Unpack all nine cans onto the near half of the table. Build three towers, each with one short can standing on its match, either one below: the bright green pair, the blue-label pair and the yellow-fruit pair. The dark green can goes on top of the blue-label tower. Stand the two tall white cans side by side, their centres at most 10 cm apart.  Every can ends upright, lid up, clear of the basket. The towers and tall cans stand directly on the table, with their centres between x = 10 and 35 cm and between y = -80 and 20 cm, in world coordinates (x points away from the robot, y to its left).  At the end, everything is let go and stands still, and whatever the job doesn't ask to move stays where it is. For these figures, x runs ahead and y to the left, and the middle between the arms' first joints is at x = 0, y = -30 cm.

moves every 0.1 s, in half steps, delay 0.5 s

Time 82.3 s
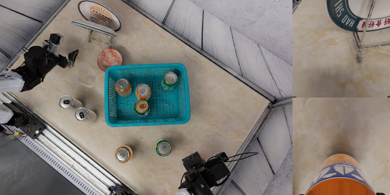C579 R551722220524596514552500414066 L412725350542548577586506449088

R511496513509496490490
R510498511509496490490
R511496513509496490490
R513492515509498490490
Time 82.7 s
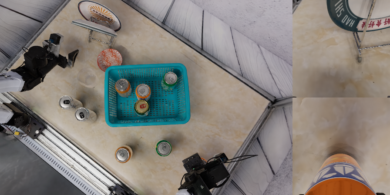C579 R551723219524596515553500415066 L412725350542548577586506449088

R516488516511498490490
R516488516511498490490
R514488516511498490490
R513488515509498490490
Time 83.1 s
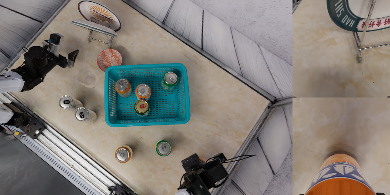C579 R551725219524596515553500415066 L412725350542548577586506449088

R513488513509498490490
R510488509508498491490
R506488506504498494490
R506488504
R503490503
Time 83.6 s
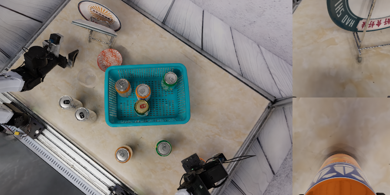C579 R551725219525596516553501415066 L412725350542548577586506449088

R503492503
R503492501
R503494501
R503496501
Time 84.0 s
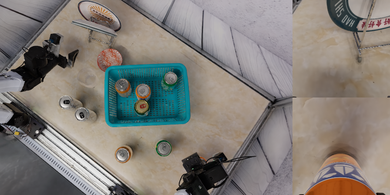C579 R552724221527595519554501416066 L412725350542548577586506449088

R503496501
R503496501
R503496501
R503496501
hold
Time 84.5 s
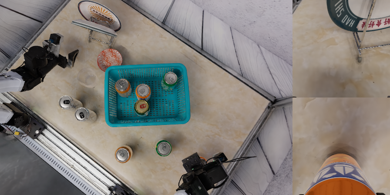C579 R552724221527594519554501416066 L412725350542548577586506449088

hold
hold
hold
hold
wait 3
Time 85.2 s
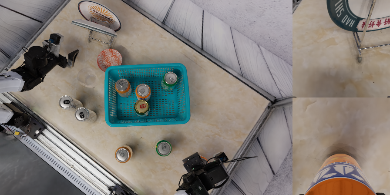C579 R553723221527594519554501416066 L412725350542548577586506449088

R500506500
R500512500
R500512500500500500520
R500512500500500500520
R500512500500500500515
R492514496
R490516495
R489516493
R487474492496494506500
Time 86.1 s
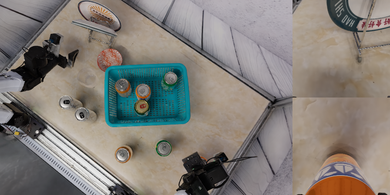C579 R553723221529594520554501416084 L412725350542548577586506449088

R487432492496490506500
R477396501497482505500
R470378510499476503500
R443414525496472508500
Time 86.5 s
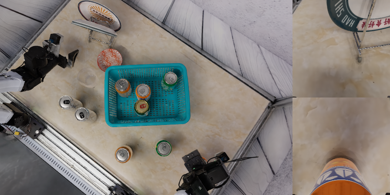C579 R554723222530593521554501416084 L412725350542548577586506449088

R424454536494470513500
R417484543492470515500
R423496547494472513500
R429492553498476507500
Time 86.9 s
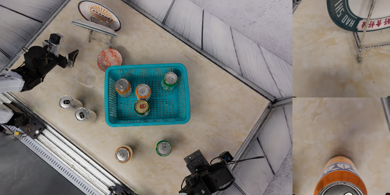C579 R555708223532592523559500419084 L412725350542548577586506449088

R431490563499476504500
R449492544501484502500
R455494542501488502500
R453498548501488502500
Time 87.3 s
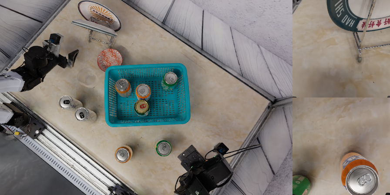C579 R545701230525593526571500430084 L412725350542548577586506449088

R444500561501484502500
R458500550500488500500
R464504550500490500500
R463510554500490500500
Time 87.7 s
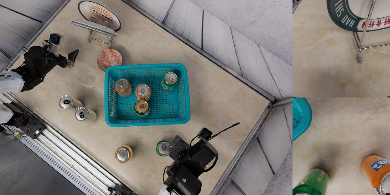C579 R536701239521593530580501440085 L412725350542548577586506449088

R451512569500484500500
R464510556500490500500
R468510555500490500500
R465510558500490500500
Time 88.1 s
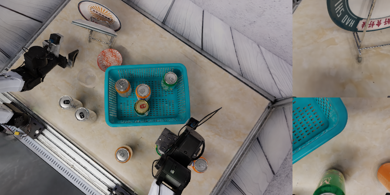C579 R527699247518593534586502449085 L412725350542548577586506449088

R454510570499484498500
R462512557500488500500
R464512556500490500500
R461512560500488500500
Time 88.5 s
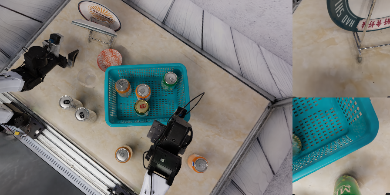C579 R519700255514592536591502459085 L412725350542548577586506449088

R453512573501484497500
R460512558499488498500
R463514554500490500500
R467512551500490500500
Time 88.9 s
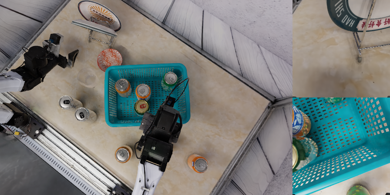C579 R512701264511592538595502468085 L412725350542548577586506449088

R464512556499488498500
R462516551497488499500
R473516541497492499500
R481516532497494499500
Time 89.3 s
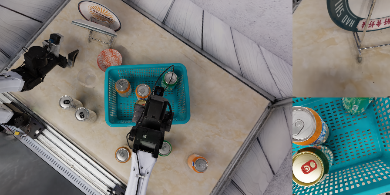C579 R505701272507591540597502477085 L412725350542548577586506449088

R484514528
R484514527498494501500
R483516525
R484516522497494499500
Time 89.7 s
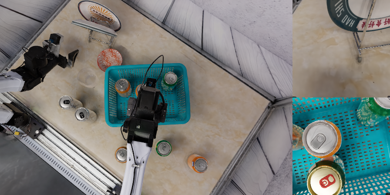C579 R499701280505591542599502484085 L412725350542548577586506449088

R484516522497494499500
R483516525497494499500
R488516521
R491516516
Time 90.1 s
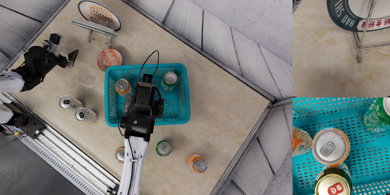C579 R497701283504590543599502486085 L412725350542548577586506449088

R493516511
R495516510
R495516510
R495516510
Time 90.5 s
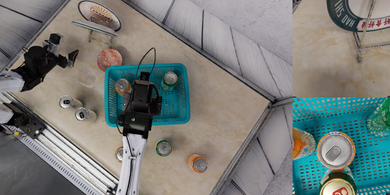C579 R495701285503590543599502489085 L412725350542548577586506449088

R496514508
R497510503
R501502502
hold
hold
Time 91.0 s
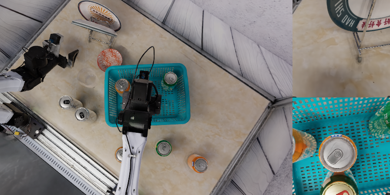C579 R494702286503590543599502489085 L412725350542548577586506449088

hold
hold
hold
R502528512
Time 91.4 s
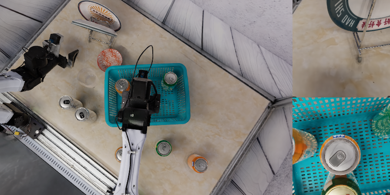C579 R494703286503591542599502490085 L412725350542548577586506449088

R502554525
R502560525
R501572521
R500566519
R500558519
R501554515
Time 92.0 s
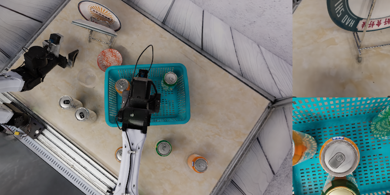C579 R494704288503590543599501490085 L412725350542548577586506449088

R500542506
R499536504
R499534503
R498536501
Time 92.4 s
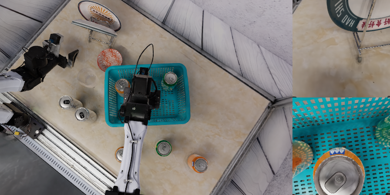C579 R495713292503590543599501490085 L412725350542548577586506449088

R499538498
R499538496
R499538496
R498536494
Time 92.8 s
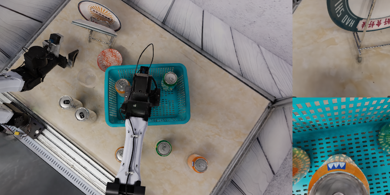C579 R495717295504590544599501490085 L412725350542548577586506449088

R497532492494500502500
R496526489494500502500
R497524486494500502500
R497522486494500502500
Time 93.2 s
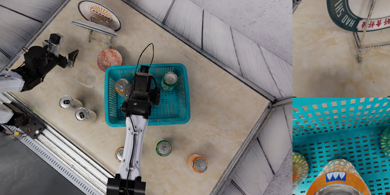C579 R495719297504590544599501490085 L412725350542548577586506449088

R497522486494500502500
R496516489
R498510494
R499504498
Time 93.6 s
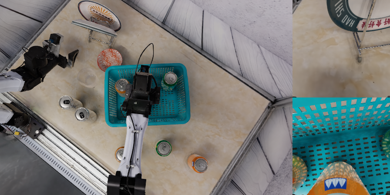C579 R495721297504590544599501490085 L412725350542548577586506449088

hold
hold
R500502500498500501466
R500502500498500501466
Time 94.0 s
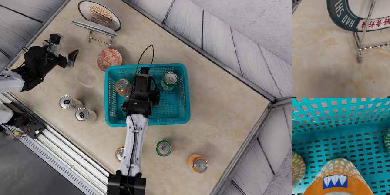C579 R495723296503591542599501490085 L412725350542548577586506449088

R500500500500500500482
R500500500500500500485
R500500500500500500485
R500500500498500501485
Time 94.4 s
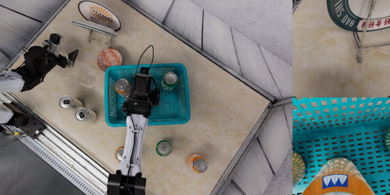C579 R495723296503591542599501490068 L412725350542548577586506449088

R511472503502506499490
R522444508506512500490
R550414498506520500490
R575386492510526499490
R602368478513530496490
R613362464515530495490
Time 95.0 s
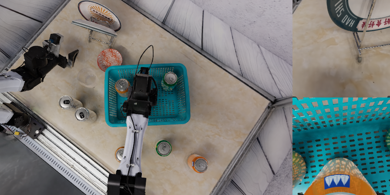C579 R495723296503591542599502490066 L412725350542548577586506449088

R578380470515522495490
R564366459517520494490
R564354451519522494490
R547366463521516493490
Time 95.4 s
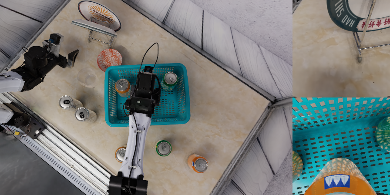C579 R502717294505592538598503481066 L412725350542548577586506449088

R544370454521518493490
R540380444521520493490
R539386434517522494490
R544396422516524492490
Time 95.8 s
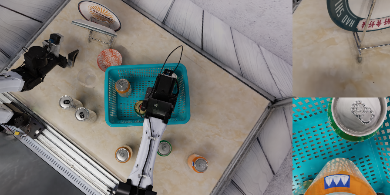C579 R514710287509594534596501470066 L412725350542548577586506449088

R543408414515526493490
R539422409513526494490
R536436406511526494490
R536444406512526492490
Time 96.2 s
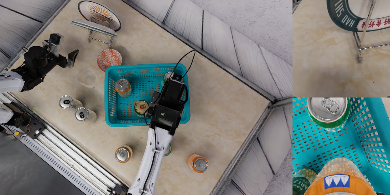C579 R520701280512593534593502463066 L412725350542548577586506449088

R535448408512524492490
R535448410513524489490
R538448411513524489490
R537450414513524489490
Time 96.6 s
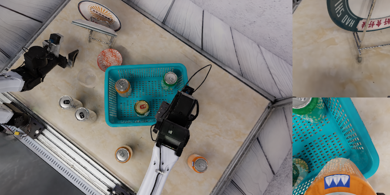C579 R526695267516593533588502452066 L412725350542548577586506449088

R536452418513522489490
R530456427513520487490
R523458437513514487490
R519460449511510488490
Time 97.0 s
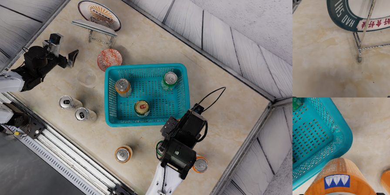C579 R531695252519594529581502442066 L412725350542548577586506449088

R514460461511508488490
R513460470511506488490
R510462473511504490490
R510460473511504488490
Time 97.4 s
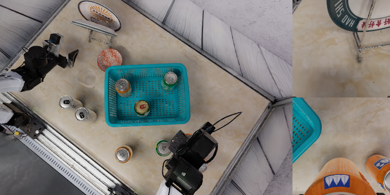C579 R537694240523594527573502432066 L412725350542548577586506449088

R509460476513504487490
R505462477513502487490
R506462479513502487490
R506460481511502488490
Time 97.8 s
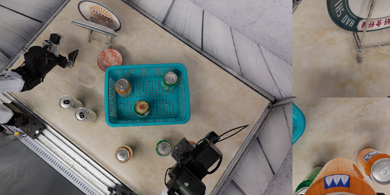C579 R539693235524594525570501429066 L412725350542548577586506449088

R507460489513502487490
R504460494513500489490
R503460497513500487490
R501460497513500487490
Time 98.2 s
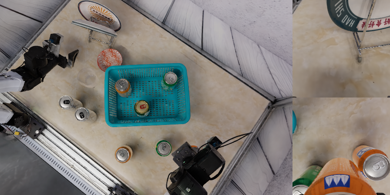C579 R540694232525594525568501427066 L412725350542548577586506449088

R501460497513500487490
R501460497513500487490
R501464497511500490490
R504476501508500493490
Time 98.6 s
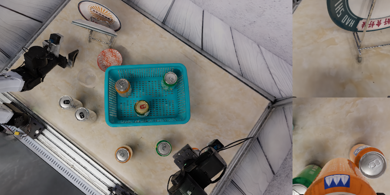C579 R541693231525594524568501426066 L412725350542548577586506449088

R506490504
R506498506
R506498506
R506498506
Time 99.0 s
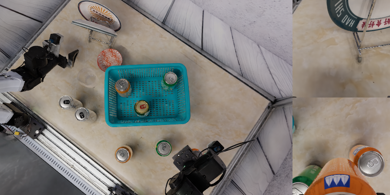C579 R540690230528592528568501426066 L412725350542548577586506449088

R506500504
R503500503
hold
hold
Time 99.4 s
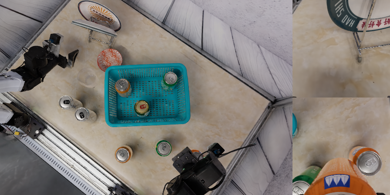C579 R540689230529591529568502427066 L412725350542548577586506449088

hold
R523502486
R541504471
R540502474
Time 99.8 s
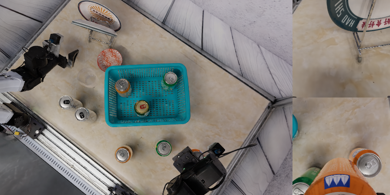C579 R540688230530591530568502427066 L412725350542548577586506449088

R537500477
R530500484501492497490
R529500486501492497490
R525500487501494497490
R519504494501494497490
R512506498502494499490
